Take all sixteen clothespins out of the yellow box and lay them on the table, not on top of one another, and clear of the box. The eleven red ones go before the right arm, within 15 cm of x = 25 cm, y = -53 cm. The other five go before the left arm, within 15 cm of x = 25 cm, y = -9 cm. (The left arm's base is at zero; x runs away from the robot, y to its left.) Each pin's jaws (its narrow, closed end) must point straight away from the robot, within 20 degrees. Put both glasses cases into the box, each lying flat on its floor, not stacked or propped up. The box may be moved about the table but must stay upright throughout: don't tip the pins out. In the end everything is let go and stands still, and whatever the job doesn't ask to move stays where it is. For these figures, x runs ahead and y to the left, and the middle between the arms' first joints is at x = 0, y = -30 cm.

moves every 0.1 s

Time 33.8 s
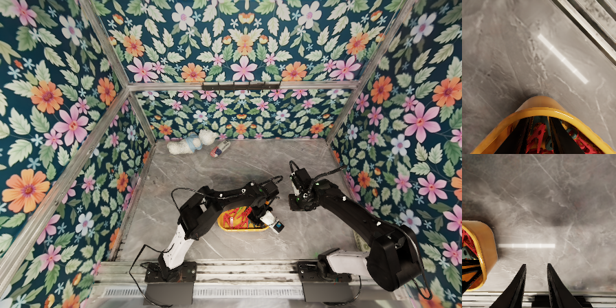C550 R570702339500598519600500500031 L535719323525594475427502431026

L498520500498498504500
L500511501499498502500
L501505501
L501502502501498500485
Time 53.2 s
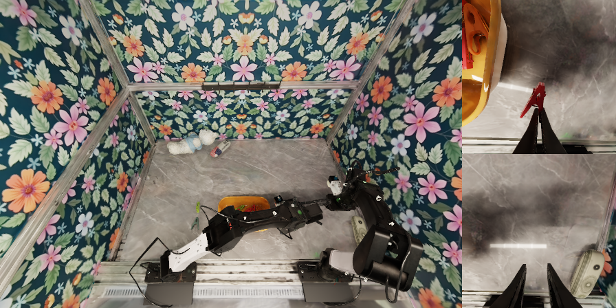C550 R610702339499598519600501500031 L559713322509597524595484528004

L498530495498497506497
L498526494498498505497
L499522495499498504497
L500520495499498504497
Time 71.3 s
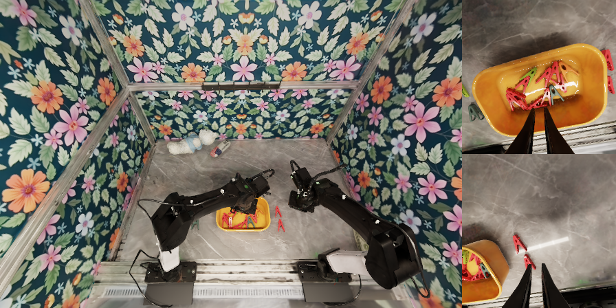C550 R569702339498598517594508465015 L510701336503598519596502473013

R462498503501520502500 L461495501501503496500
R462498503501521502500 L460496500501503496500
R474498504502517501500 L472496499501503496500
R473497504502517501500 L473495500501504496500
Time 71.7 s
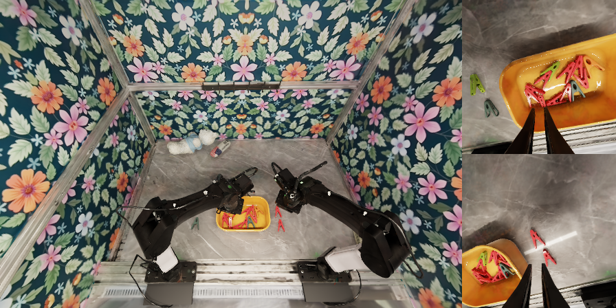C550 R556702339498599517587510452015 L498701336503598519596502473013

R470497504502518500500 L470497500500504496500
R470498504502515500500 L469498499500503497500
R468499502502516500500 L465497498500503497500
R468499502502517500500 L465498497501504497500
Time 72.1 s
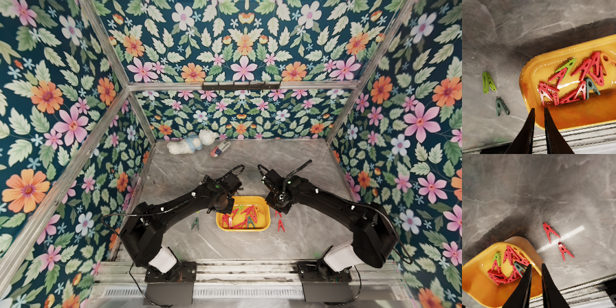C550 R545702339498598517581512442015 L487701336504598519596501474013

R466498503502517500500 L464499496500504498500
R464499502502517501500 L463499498501504498500
R465499501502518500500 L464499498500505498500
R472500500502516499500 L469500496500505498500
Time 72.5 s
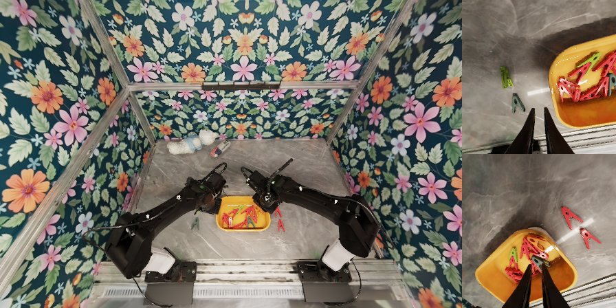C550 R531702340497598519572515432015 L474702336503598519597502475013

R471500500502516499500 L469500496500505498500
R470500500502517499500 L467501495500505498500
R478500501502513498500 L474501496500505497500
R478502500501513498500 L480500496500505497500
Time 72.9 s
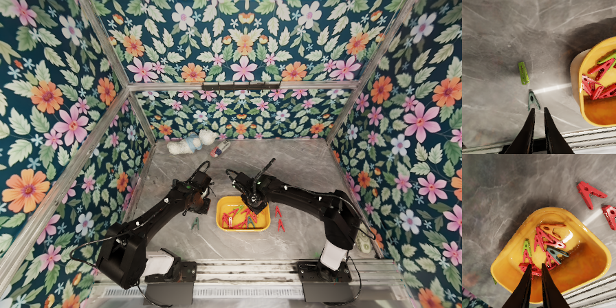C550 R520702340497598520563518424015 L463702337503598519597502475013

R480504499501514497500 L485499496500506498500
R484504500501511496500 L489499495500505498500
R491513498500508494500 L494499495501504498500
R501518497498506492500 L499499495501504497500
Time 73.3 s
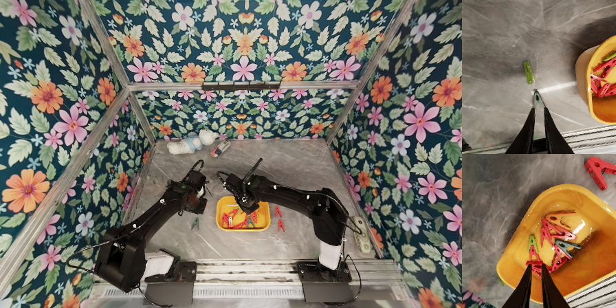C550 R513704341499598520555517418015 L460702337503598519596502473013

R504521498498504491500 L500500495501503497500
R503519498498502491500 L500499496500502497500
R503513498499501493500 L500499496500502498500
R503510499500501493500 L501498497
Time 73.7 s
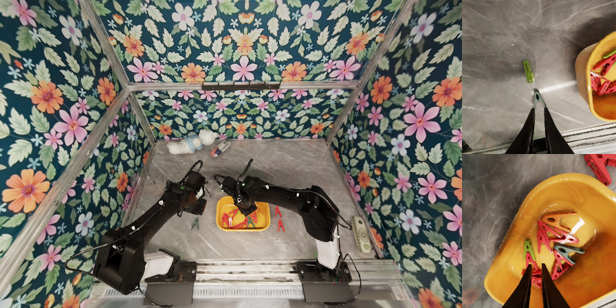C550 R513710341504599517554512417015 L460702336505598519596501471013

R504509498500501494500 L501500498
R505510498500500493500
R505511498499500493500
R505511498499500493500
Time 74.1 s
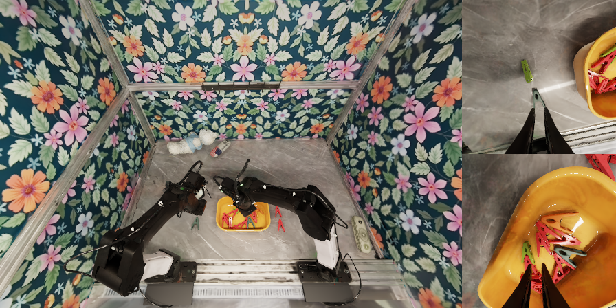C550 R513712341506599516554510416015 L460702336506598519595500470013

R505508498500500494500
R506505497500500494500
R505503498501500495500
R505502498501500495500
R506502498501500495500
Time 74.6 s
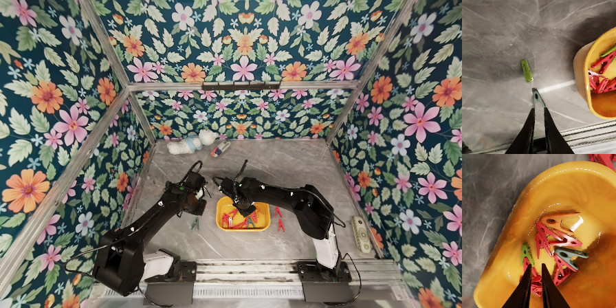C550 R513713341507599515554509416015 L460702336506598519595500470013

R505503497500499495500
R505502498500499496500
R504502498500500497500
R503500499
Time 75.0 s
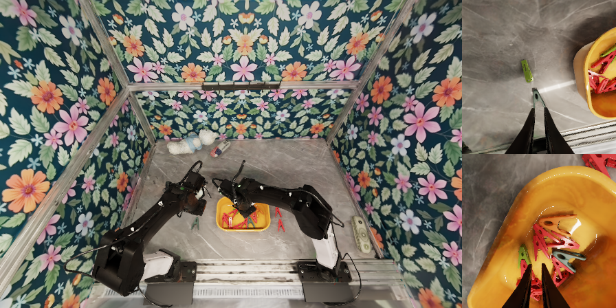C550 R514714340510598515554507416015 L460702336506598519595500470013

hold
hold
hold
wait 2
R495506501499499499500
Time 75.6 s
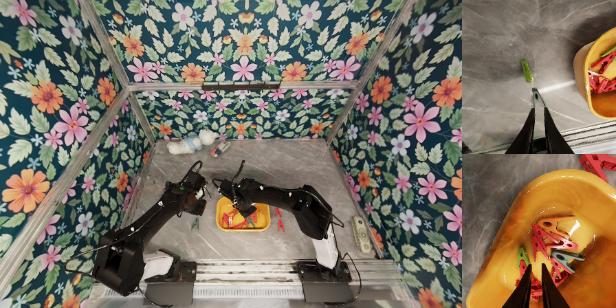C550 R514714340512598515554507416015 L460702336506598519595500470013

R491512501499497498500
R491521501497497496500
R494526499496497495500
R497523500497498495500
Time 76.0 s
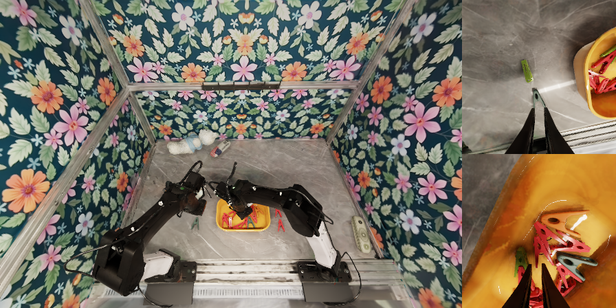C550 R512720340515598513555503417015 L460702336506598519595500470013

R499518499497498496500
R499509500
R499503500
hold
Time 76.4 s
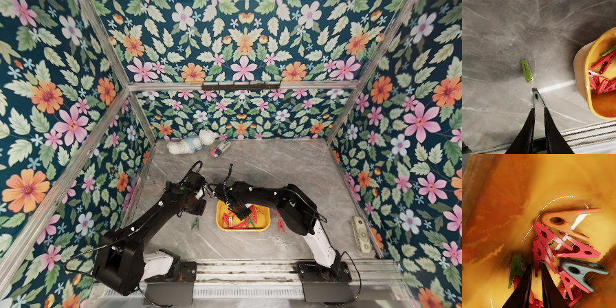C550 R512724340518598511556500417015 L460702336506598519595500470013

hold
R501501500499498500486
R501501499500499500486
hold
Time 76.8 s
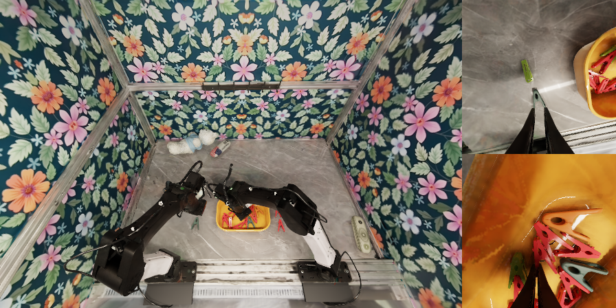C550 R511724340518598511556500417003 L460702336506598519595500470013

hold
R501494500501500501500
R500488500501500503498
R500473500504500506498
R500457500506500509498
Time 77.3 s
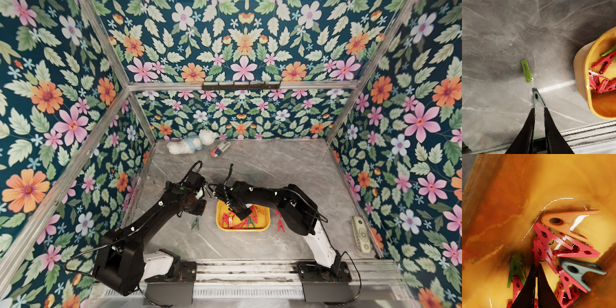C550 R512722340517598512557500418003 L460702336506598519595500470013

R498443501508500513498
R496437502509500515498
R498450500507500512498
R501465499505500508498
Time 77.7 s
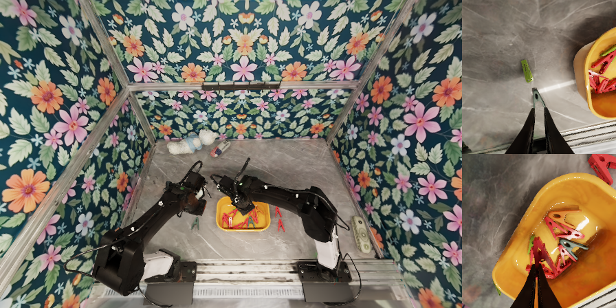C550 R511705341504598521556515418003 L460702336506598519595500470013

R502482497502500504498
R502491497
R502493497
R501493498
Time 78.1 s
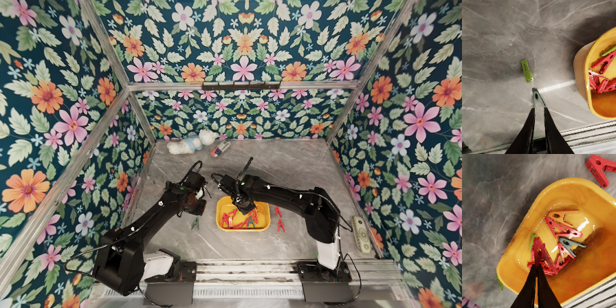C550 R511704341503598521555516418003 L460702336506598519595500470013

R501492498
R500492499501500503498
R500492499501500503498
R499494499
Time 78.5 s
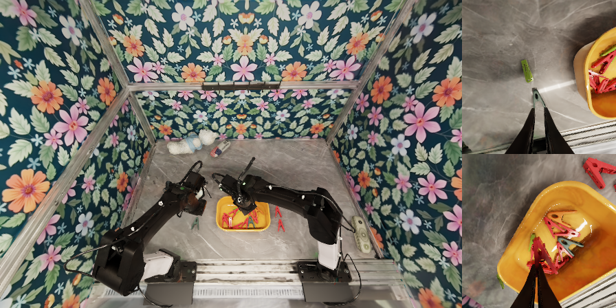C550 R512702341502598522555517418003 L460702336506598519595500470013

R498497500
R498500500
R498501500
R498501500
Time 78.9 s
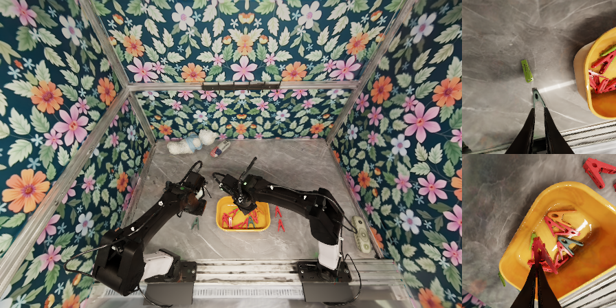C550 R512702341501597522555518419003 L460702336506598519595500470013

R498501501
hold
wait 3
R505494500500499499498
R510488500501498499498
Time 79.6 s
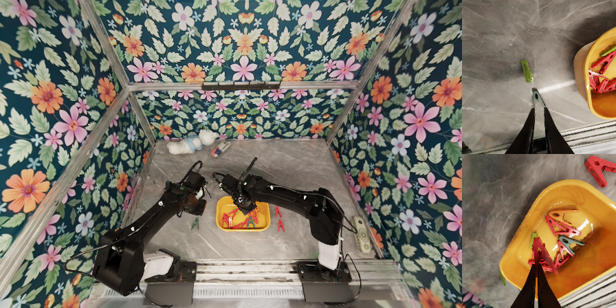C550 R511702341500598522555518419003 L460702336506598519595500470013

R522486499501496497498
R533486499501494496498
R543493499501492494498 L507499501501502500513
R547498501501491494498 L515499503502505500513
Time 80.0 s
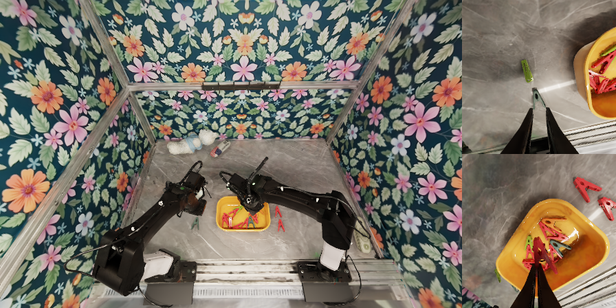C550 R520699339501597522561517423003 L460702335506598518595500469022

R547502503502490494498 L529499506504510501508
R543501504503490495498 L540498511507514501500
R529500506504492496498 L533495513508511500500
R527499507505492497498 L534494516509510499500
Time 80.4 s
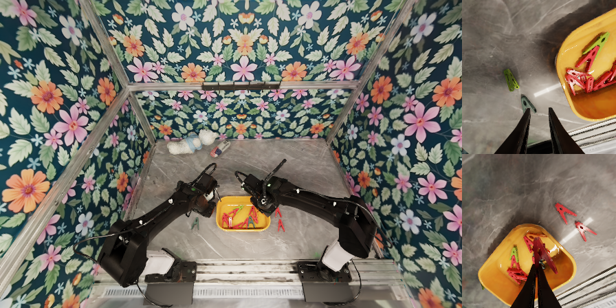C550 R532700338503597522569514429003 L470703336507598519590502456026

R529500507505491496498 L537494517510512500500
R532501506504492496498 L539494516509513500500
R533499507505492496498 L543494516510515500500
R534499507505491496498 L543494517510515499500
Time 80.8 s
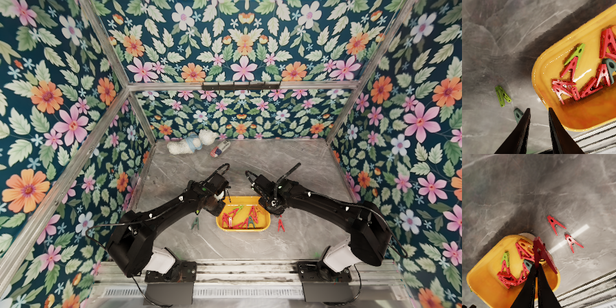C550 R542700337504597524574513435003 L482703338510597523583505444026

R534501506505492495498 L543494517510516499500
R534502507505492495498 L545494517511517499500
R533504507505491495498 L547493517511518498500
R532505506504491496498 L546493516511517498500
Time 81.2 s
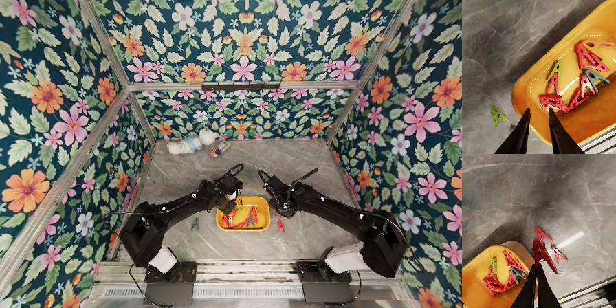C550 R553702337505596527580512441003 L495704342514595527572509432026

R532507506505491496498 L547494516510518498500
R531508507505490496498 L548495516510518498500
R528508506505491496498 L545496515509517498500
R531509507505490496498 L535510511505514500500
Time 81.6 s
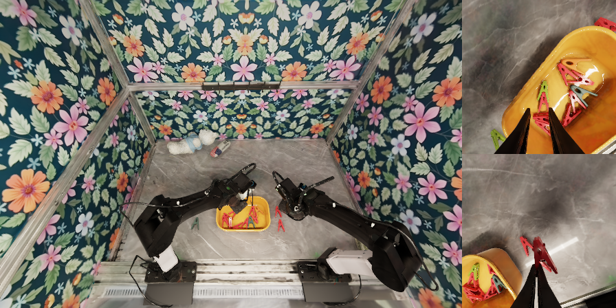C550 R563705336507596529584510447003 L507705345520593530560512421026

R535510507506489496498 L525523508502510504500
R526507507505491497498 L516521505500507504500
R524506507505490498498 L512518503500505503500
R524506508505488498498 L510512504500503502500
